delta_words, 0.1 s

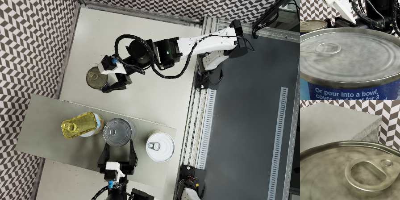R -172 654 134, -89 18 -41, -41 3 91, 73. L -102 623 -76, 4 0 100, 100 -3 -4, 70. Camera 1038, -1 100 10, 100 1 0

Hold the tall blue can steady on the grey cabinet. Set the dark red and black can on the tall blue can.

R right 15 up 37 near 8 ccw 2 tipleft 2 close 41 L right 0 tipaway 0 close 39
